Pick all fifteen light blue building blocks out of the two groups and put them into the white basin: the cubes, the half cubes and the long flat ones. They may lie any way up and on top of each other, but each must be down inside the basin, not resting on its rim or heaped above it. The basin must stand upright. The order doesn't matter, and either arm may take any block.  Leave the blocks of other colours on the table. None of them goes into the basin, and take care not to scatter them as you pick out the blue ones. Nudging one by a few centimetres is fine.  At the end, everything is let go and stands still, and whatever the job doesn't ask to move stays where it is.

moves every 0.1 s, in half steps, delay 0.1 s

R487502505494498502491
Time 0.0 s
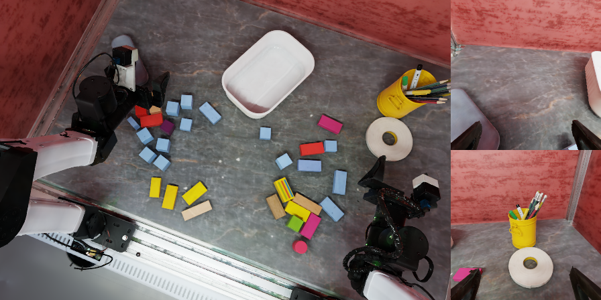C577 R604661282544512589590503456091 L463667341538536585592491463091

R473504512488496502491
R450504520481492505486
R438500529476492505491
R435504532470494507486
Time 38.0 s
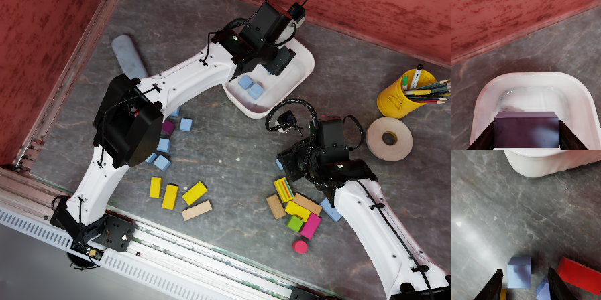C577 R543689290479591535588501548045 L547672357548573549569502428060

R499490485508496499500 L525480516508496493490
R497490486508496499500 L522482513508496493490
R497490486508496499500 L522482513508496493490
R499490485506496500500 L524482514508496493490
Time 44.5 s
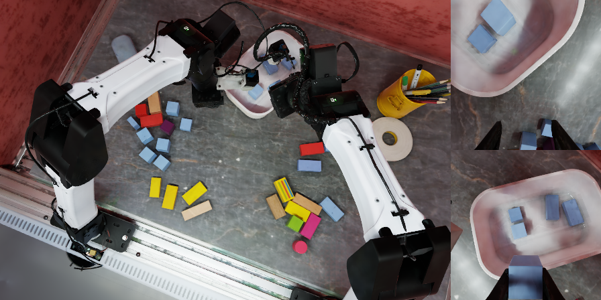C577 R534669330476583551588497547029 L499677319512599505501505400049

R474502550503498508490 L433496463500524517500
R475506548503498508490 L439498467501522515500
R476508545503496508490 L445496473502518512500
R477508547505496507490 L446496475502516510500
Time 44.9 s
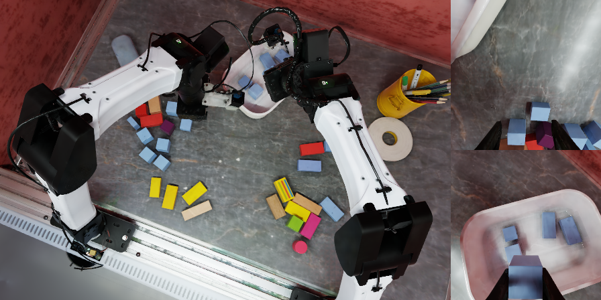C577 R531671339475581553589497546029 L490682312502600500490501401049

R478506534503496508490 L461486487504512505500
R480506527502496506490 L473488495507510502500
R482502526502496506490 L480490497506506500500
R480500527503496508490 L482492498506506500500
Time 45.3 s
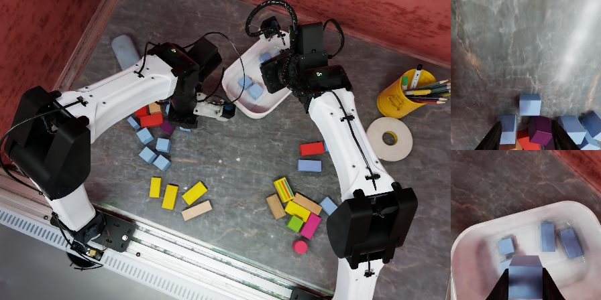C577 R530672345474580554589497546029 L485686309498600499485499401049

R480504522502496506490 L485490499506504498500
R483506517500496506490 L485486501506504498500
R483506517500496506490 L485486501506504498500
R483504517502496506490 L485484501506502498500
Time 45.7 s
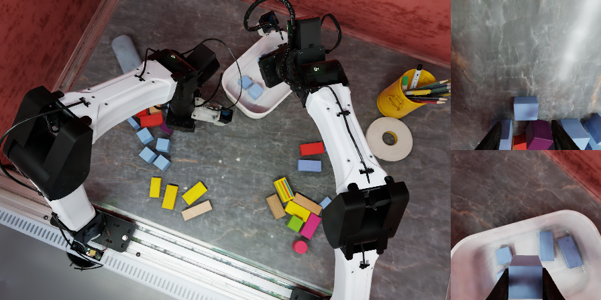C577 R529673348473579555589498546029 L483689308497600499483499402049

R483504517502498506490 L485486501
R485502512 L488480502
R486500509 L491476503
R489498504 L493472505
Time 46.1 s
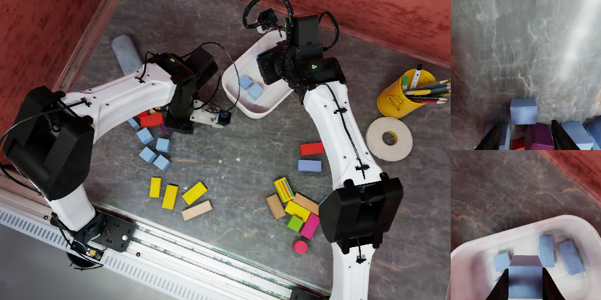C577 R528674350473578556589498545029 L483690308497600500482499402049

R488498502 L492472503
R488498502 L490472502
R488498502 L490472502
R490500502 L492476501
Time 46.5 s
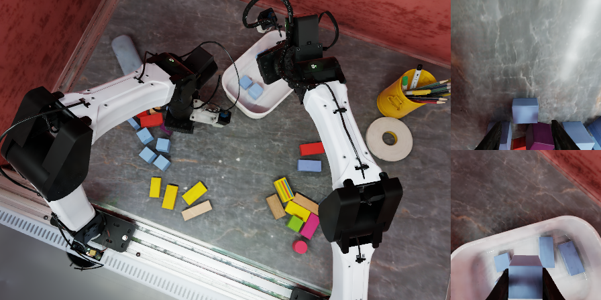C577 R528673350472578556589499546029 L483689308499600502482501402049

R492500501 L493486498
R496502499 L494496496
L496502495
hold
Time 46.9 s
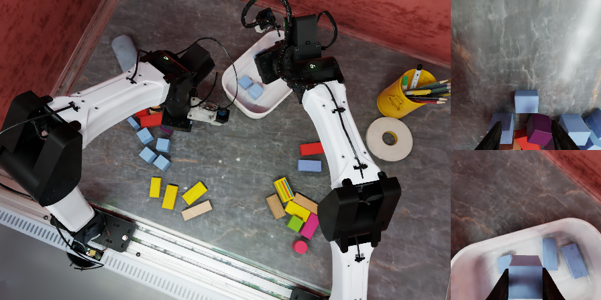C577 R527673350471578556588500547029 L482687308499600502482502402049

hold
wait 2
R496528508 L503514501498502501500
R490554514 L503528503
R485582518 L503542503
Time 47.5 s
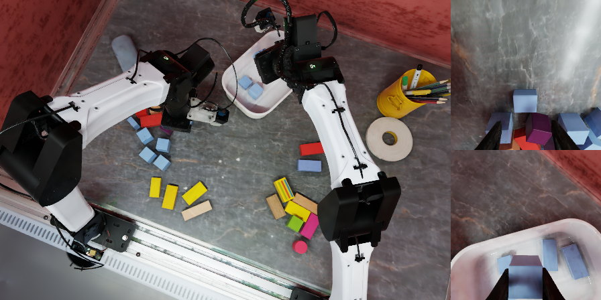C577 R526675351470577556588500547029 L482687308499600502482502402049

R485602516 L503556503
R489594510 L503558503
R496576508 L505552502
R501544508 L507538506
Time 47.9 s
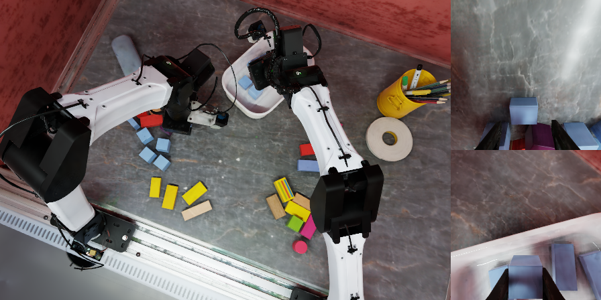C577 R523690352470579553588501548029 L481693308498600501481501402049

R503522509 L506530504
R503510509 L506526504
R504510505 L503524501
R504512501 L502522499
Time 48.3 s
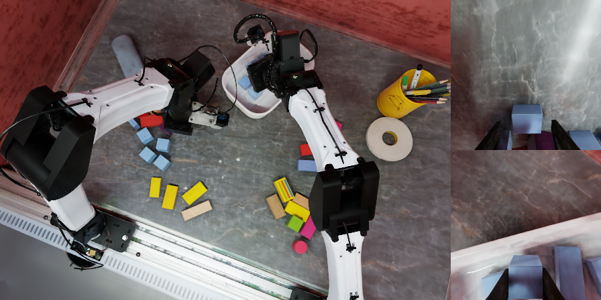C577 R523691353470577556588501547029 L482694309499600502481502402049

R506514498 L501520497
R506516498 L499522498
R506516498 L499522498
R505514496499500496514 L499518498499500503470
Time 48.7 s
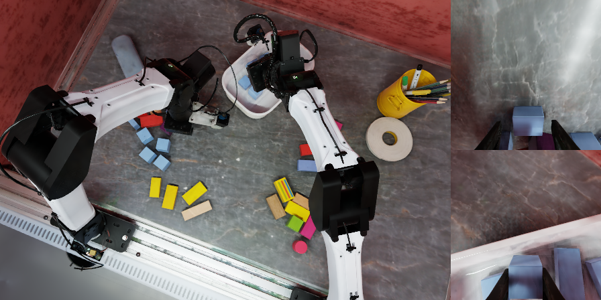C577 R523692353470577556588500547029 L482695309499600502481502402049

R506510498499500496513 L501510497499500503470
R504506501499500498510 L503502501500500500485
R504502501 L503500501500500500490
L503502501500500500490
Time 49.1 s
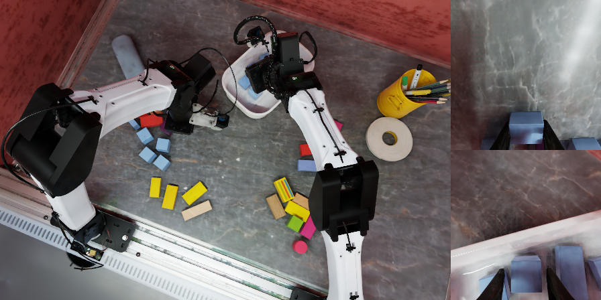C577 R523693353470578555588500547041 L482696308498600501481501402030

L503500501500500500490
R501470508 L503490501
R499442515 L503480503
R497418520 L503472503
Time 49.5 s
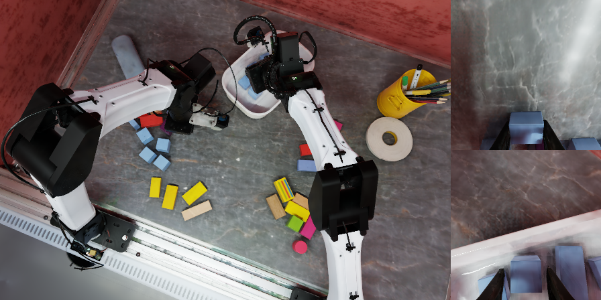C577 R523691354470578555588500547041 L482696308498600501481501402030

R508412493499498498500 L506454504502498499490
R522426460494498496500 L508440505
R535450427487496494500 L515436507501492497490
R537428420492494496500 L521434510502486495490
